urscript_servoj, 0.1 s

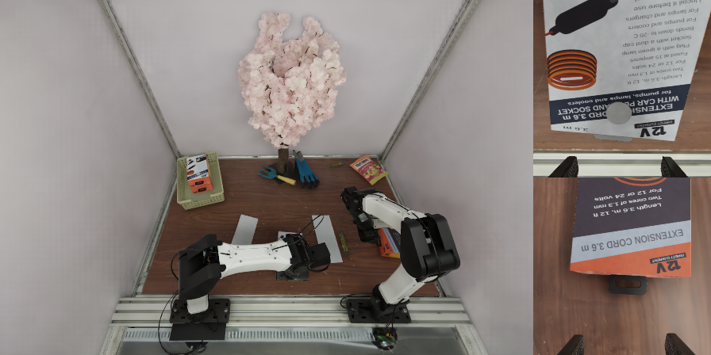R joints 11 96 61 -65 30 107, 254 -342 75, -7 -52 -85, -100 7 3, 59. L joints -76 102 75 -60 -7 -75, 106 -10 83, 12 -1 -99, 0 -100 1, 59. Camera -120 59 887, 64 2 -77, 0 -100 -2
servoj([0.1963, 1.6727, 1.0565, -1.1370, 0.5260, 1.8742]) # right
rq_move(91) # right
servoj([-1.3193, 1.7833, 1.3129, -1.0526, -0.1230, -1.3053]) # left
rq_move(91) # left

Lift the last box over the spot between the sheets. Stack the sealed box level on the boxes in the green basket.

servoj([0.1986, 1.6602, 1.0545, -1.1390, 0.5539, 1.8819]) # right
rq_move(89) # right
servoj([-1.4717, 1.7438, 1.2376, -1.0118, -0.3562, -1.4271]) # left
rq_move(88) # left
